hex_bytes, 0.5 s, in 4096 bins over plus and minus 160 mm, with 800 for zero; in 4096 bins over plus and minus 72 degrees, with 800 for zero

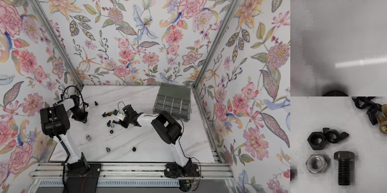R -191 847 454, -70 68 23, 31 1 95, 29. L -485 877 478, 1 100 -1, 99 -1 -12, 27. Camera 899, 0 77 64, 100 0 0

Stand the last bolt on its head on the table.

88583A95C7EB80080DB357FC7FD6977FE7FC8009A5
